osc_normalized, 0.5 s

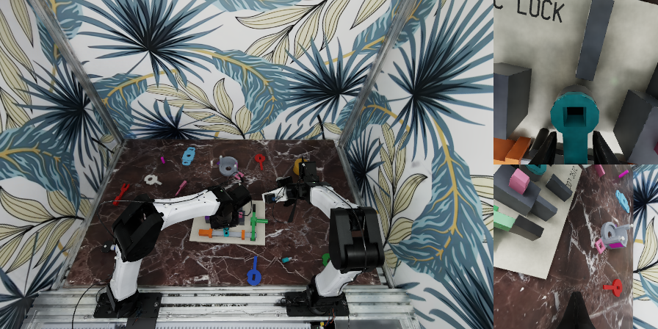R 373 -175 102, 38 68 -63, 73 19 65, 0. L 268 7 30, 15 3 -99, 17 -99 -1, 34. Camera -113 -65 890, 62 -1 -79, -1 -100 1

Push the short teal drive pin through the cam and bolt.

[0.000, 0.000, 0.000, 0.000, 0.000, 0.000, 1.00, -0.010, -0.009, 0.013, 0.000, -0.001, -0.009, 0.20]
